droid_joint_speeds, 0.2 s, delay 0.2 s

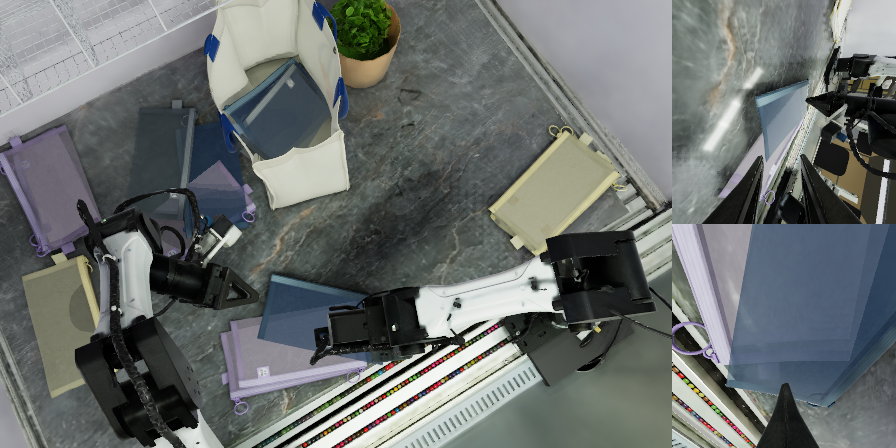R joints 68 103 60 -43 1 0, 124 -11 20, 5 7 -100, 92 -39 1, 0. L joints -7 127 94 -92 41 49, 284 157 82, -53 -60 -60, -41 -44 80, 38. Camera 102 87 1010, 22 -13 -97, -51 -86 0

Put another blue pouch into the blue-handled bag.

[0.00, -0.01, 0.00, 0.00, -0.01, 0.00, 1.00, 0.00, 0.00, 0.00, 0.00, 0.00, 0.00, 0.60]
